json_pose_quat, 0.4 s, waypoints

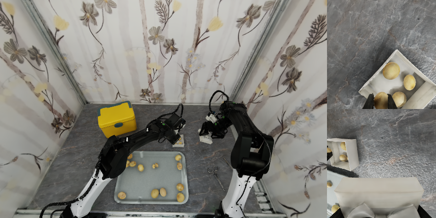R 391 -296 116, 2 43 -90, 0 -90 -43, 72. L 415 -117 49, 33 -31 -89, -73 -68 -3, 15. Camera -44 -50 803, 68 0 -73, 1 -100 1
{"right": {"position": [0.391, -0.296, 0.116], "rotation": [0.218, -0.976, 0.001, -0.008], "gripper": 0.072}, "left": {"position": [0.415, -0.117, 0.049], "rotation": [0.079, 0.890, -0.392, 0.218], "gripper": 0.015}}

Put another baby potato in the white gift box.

{"right": {"rotation": [0.219, -0.976, 0.001, -0.008], "gripper": 0.069}, "left": {"position": [0.420, -0.122, 0.053], "rotation": [0.090, 0.885, -0.395, 0.229], "gripper": 0.030}}
